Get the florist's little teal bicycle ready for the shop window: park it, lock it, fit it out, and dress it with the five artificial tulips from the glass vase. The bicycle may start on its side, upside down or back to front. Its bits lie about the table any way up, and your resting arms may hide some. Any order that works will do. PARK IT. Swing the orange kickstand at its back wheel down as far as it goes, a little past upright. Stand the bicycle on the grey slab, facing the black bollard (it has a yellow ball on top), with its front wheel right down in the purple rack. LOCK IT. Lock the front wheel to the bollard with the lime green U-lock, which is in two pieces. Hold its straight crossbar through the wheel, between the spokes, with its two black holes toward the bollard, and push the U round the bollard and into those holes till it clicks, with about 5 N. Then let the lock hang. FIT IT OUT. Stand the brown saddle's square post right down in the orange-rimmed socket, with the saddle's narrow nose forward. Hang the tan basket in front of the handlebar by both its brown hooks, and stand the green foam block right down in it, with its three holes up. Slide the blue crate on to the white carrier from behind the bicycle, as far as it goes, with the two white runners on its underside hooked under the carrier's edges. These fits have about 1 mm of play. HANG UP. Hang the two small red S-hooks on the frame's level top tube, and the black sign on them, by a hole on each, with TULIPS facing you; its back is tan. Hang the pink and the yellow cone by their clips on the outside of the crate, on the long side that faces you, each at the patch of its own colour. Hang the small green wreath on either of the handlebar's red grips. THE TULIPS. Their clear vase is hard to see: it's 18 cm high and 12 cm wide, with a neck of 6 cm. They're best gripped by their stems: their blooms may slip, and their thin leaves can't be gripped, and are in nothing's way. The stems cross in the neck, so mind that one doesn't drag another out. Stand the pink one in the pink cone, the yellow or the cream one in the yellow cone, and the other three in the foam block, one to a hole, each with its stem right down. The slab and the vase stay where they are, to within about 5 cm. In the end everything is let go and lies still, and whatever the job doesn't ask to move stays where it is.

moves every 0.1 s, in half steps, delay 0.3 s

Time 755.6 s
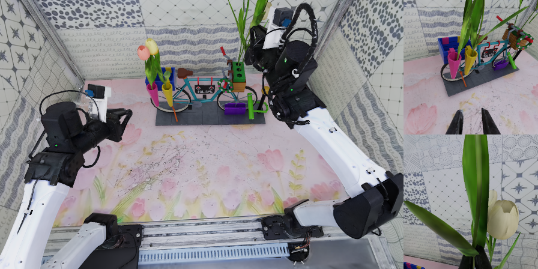C559 R536593390472483595595511530002 L448635350543537582590484460018

R497528516496502494500
R499522512
R500508506
hold
R502494498
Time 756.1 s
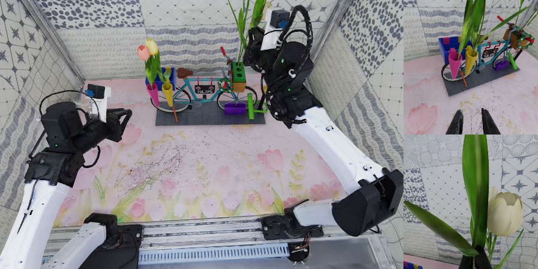C559 R536596392472485595595510529002 L448635350543537583590485460018

R502496498
hold
hold
hold
R498506492
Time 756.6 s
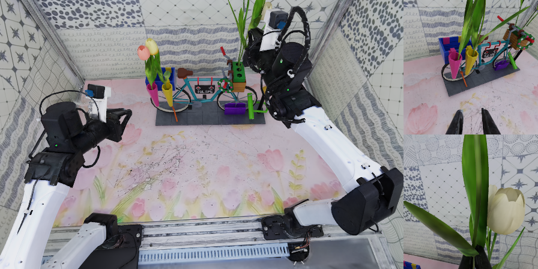C559 R536596393472485595595509529002 L448635350543537583590485460018

R499514488500500496500
R499520484
R499512480502500494500
R501498476
R501490478506500498500
R499492482506498500500
R497496486
R497500488
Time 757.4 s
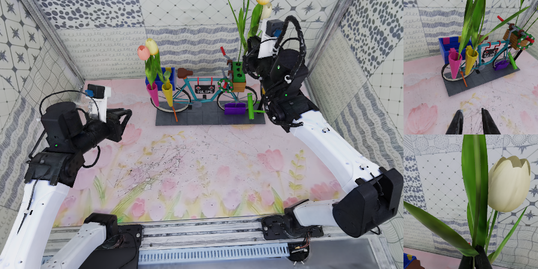C559 R536602392473489596596506528002 L448635350543537583590485460018

R497496488
R497494488
R497492490
R497492490
R497494490
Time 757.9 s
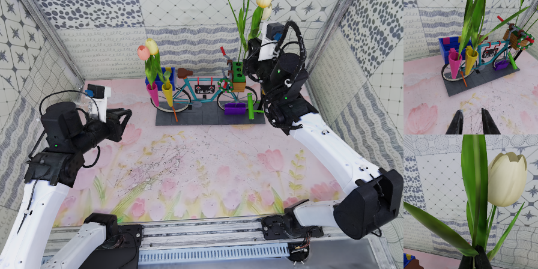C559 R536603392473487596596506528002 L448635350543537583590485460018

R497494490
R496494492
R496496494
R496500498
hold
hold
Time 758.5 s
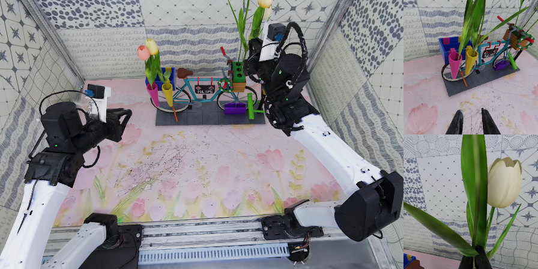C559 R537603391473486595596506528002 L448635350543537583590485460018

hold
R496502500
R494504500
R492504498
R494506500
R496504500
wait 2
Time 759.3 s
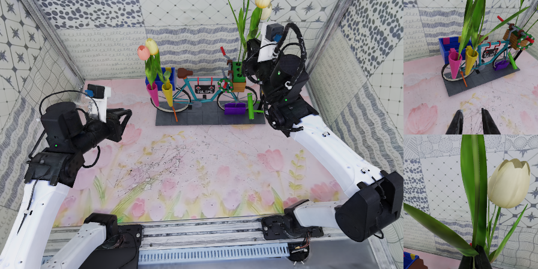C559 R535602390472486595595506529002 L448635350543537583590485460018

R504502502
R504502502
R504500502
hold
hold
hold
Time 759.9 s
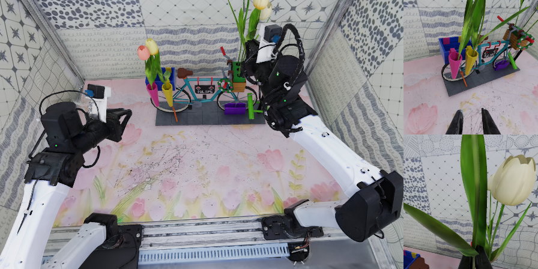C559 R534603390472487595595505529002 L448635350543537583590485460018

hold
R500504504
R500510504
R500516506
R500520508
R499524510
R499526512
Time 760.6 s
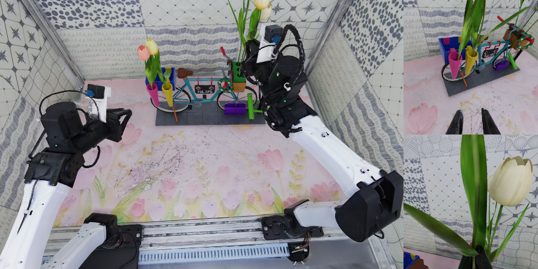C559 R535603390472486595596506529002 L448635350543537583590485460018

R499534514
R497538516
R495542518
R495544518
R497534516
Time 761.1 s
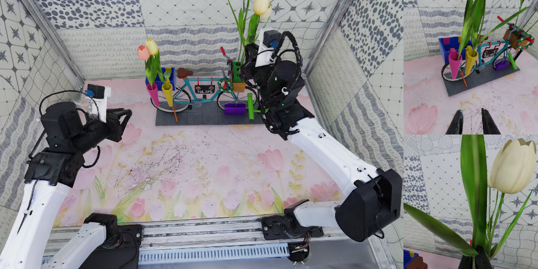C559 R535607390472485595596506529002 L448635350543537583590485460018

R497530514
R497526512
R497524512
R495528514
R495530514
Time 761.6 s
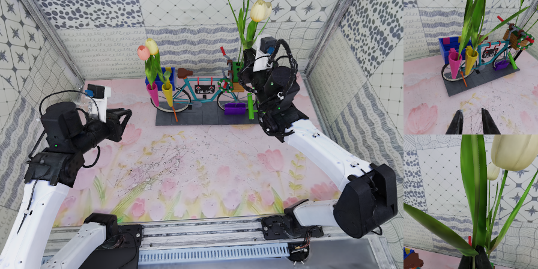C559 R535612391473485595596505528002 L448635350543537583590485460018

R495534514
R495534514
R495530512
R495522510
R496516508
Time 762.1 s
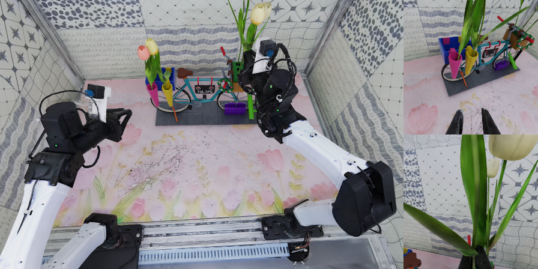C559 R535614392474484595596505527002 L448635350542537583590485460018

R496516508
R496516508
R496516508
R496514508
R496512506
R496508502
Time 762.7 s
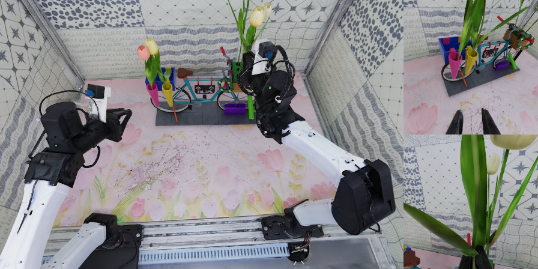C559 R535616393474485595596505527002 L448635350542537583590485460018

R496508502
R494508502
R494508502
R496508502
R498508502
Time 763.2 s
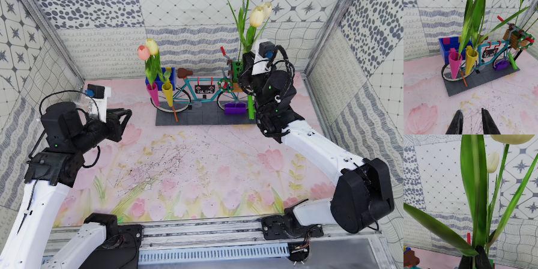C559 R535616393473485595596505528002 L448635350542537583590485460018

R498508502
R498508502
R498506502
R498506502
R498506502
R500506502
R500506502
R498506502
R500506502
R500506502
R500506502498502498521
R498506502498500498521
R502502500500502498513
R506478492508504502500
R509464488512504503500
R509466488512504503500
R511468481512502503500
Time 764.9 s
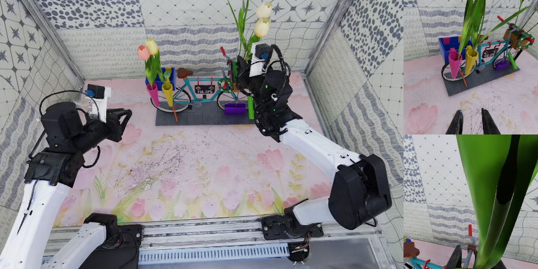C559 R534622395471491595596505529022 L448635350542537583590485460018

R511472473510502503500
R514480467508502502500
R512490467
R512496469
R510498470
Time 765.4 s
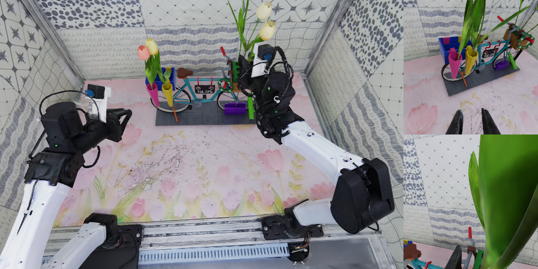C559 R535619392472488595595506529022 L448635350542537583590485460018

R507496474
R507498478
R507500480
R507502482
R507500482
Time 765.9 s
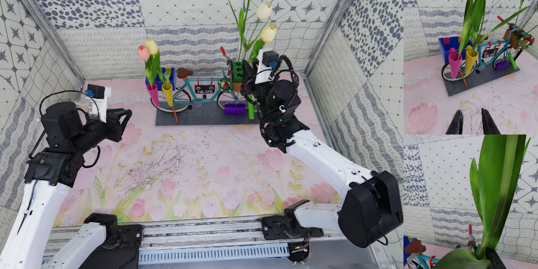C559 R536619386472486595595506529022 L448635350542537583590485460018

R505500486
R502502492
R502504496
R502506498
R502504498
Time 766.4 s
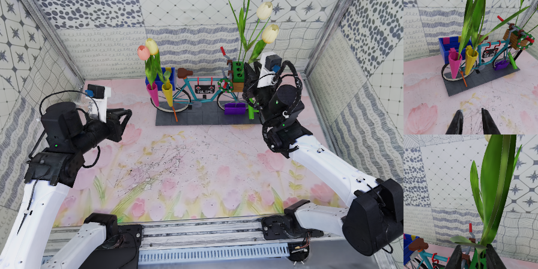C559 R537618383472485595595507529022 L448635350542537583590485460018

hold
hold
hold
hold
R500504502
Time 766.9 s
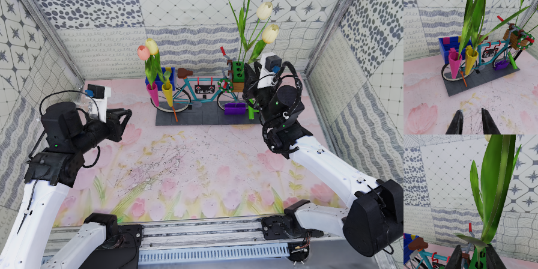C559 R538618383472485595596506529022 L448635350542537583590485460018

R500504502
hold
hold
hold
hold
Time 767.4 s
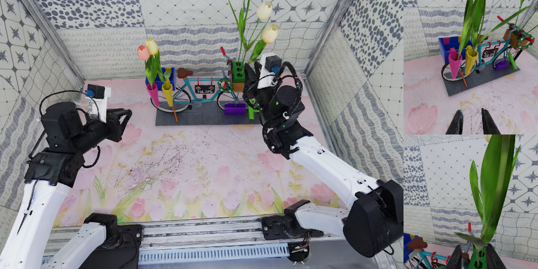C559 R538619383473486595596506528022 L448635350542537583590485460018

R507504476
R515508451
R531516434494502500500
R546514430490504501500
R536512456490504501500
R546530468480506499512
R553548477472508499512
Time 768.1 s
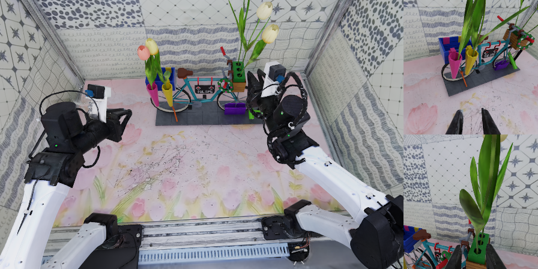C559 R541620375472487595596505529022 L448635350542537583590485460018

R563558475468510498507
R568556467466508500509
R564558465464506500509
R560560465462504500505
R556560463462502502507
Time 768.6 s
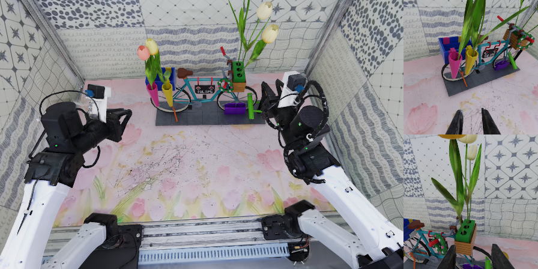C559 R552622366479494598597507522036 L448635350542537583590485460018

R554554463464500502507
R550542462468500504500
R527522471478496505500
R517512473482494505500
R515506477486494505500
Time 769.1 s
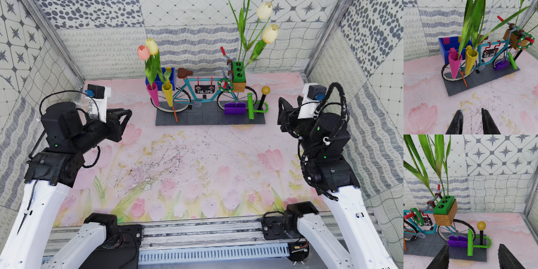C559 R568632359487514598599510511049 L448635350542537583590485460018

R519506479486496503500
R517500481490496503500
R507494482494494502500
R505490484496494500500
R505488486
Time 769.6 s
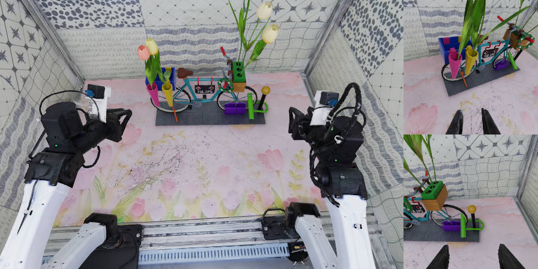C559 R575637354490526596599513507049 L448635350542537583590485460018

R507484488498496500500
R507484490
R505484490500496500500
R500482494
R496480496
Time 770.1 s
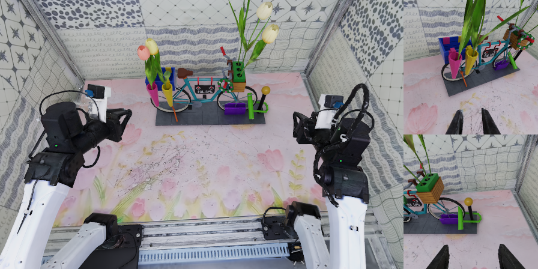C559 R578639352490531595599514506049 L448635350542537583590485460018

R494478498
R496476500506496500500
R496476500506498500500
R498476500
R500478500
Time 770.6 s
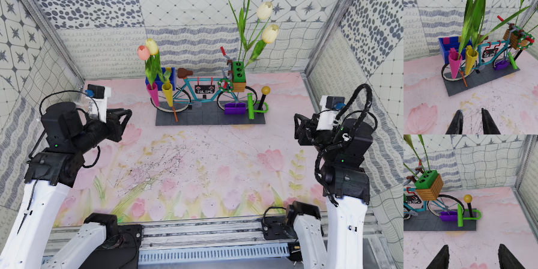C559 R578640351489533594599514506049 L448635350542537583590485460018

R500486500
R500494502
hold
hold
hold
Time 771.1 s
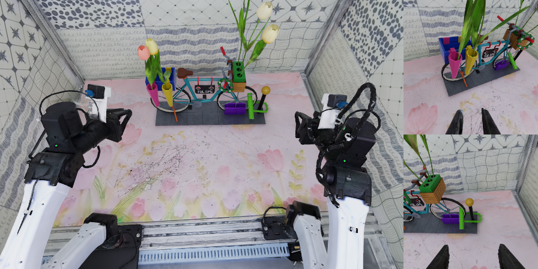C559 R578637350488531594599514508049 L448635350543537583590485460018

hold
hold
hold
hold
hold
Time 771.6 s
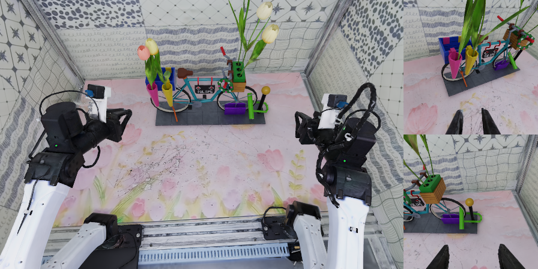C559 R578637350488531594599514508049 L448635350542537583590485460018

hold
hold
hold
hold
hold
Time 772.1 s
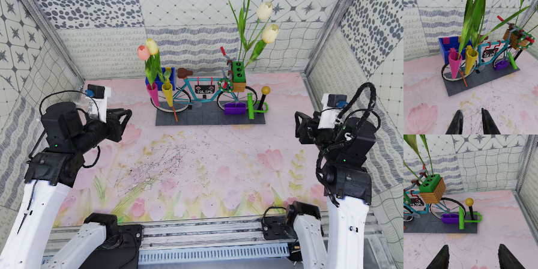C559 R578637351488531594599514508049 L448635350542537583590485460018

done
